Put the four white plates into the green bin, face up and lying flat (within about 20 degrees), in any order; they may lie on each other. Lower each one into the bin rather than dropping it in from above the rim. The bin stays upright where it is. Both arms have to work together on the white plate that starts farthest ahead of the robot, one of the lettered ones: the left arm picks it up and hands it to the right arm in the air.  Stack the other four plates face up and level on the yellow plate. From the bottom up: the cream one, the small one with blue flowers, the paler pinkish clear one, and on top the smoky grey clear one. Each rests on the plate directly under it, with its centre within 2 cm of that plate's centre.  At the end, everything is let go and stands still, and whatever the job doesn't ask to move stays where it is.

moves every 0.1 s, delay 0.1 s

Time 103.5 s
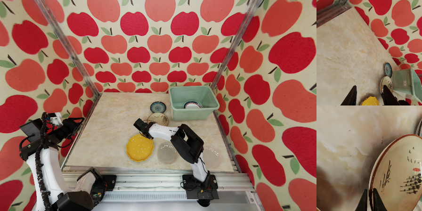C551 R488692348505584555551451571006 L391631332514550586559427533040

R504503502
R504503502
R503503502
R503495501
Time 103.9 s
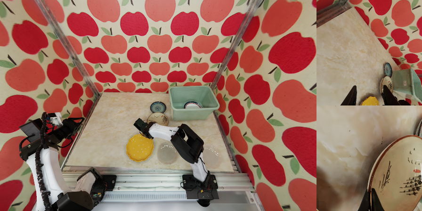C551 R488692348505584554549451572006 L391631332514550586559427533040

R503488501
R499480494
R495473486500499500496
R491468480502498500496
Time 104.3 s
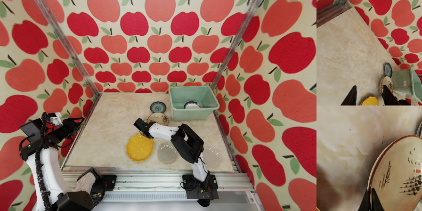C551 R489692347506585553548451573006 L391631332514550586559427533040

R488463477503497501496
R488463482504498502496
R490464492505500503496
R493465502507502505496
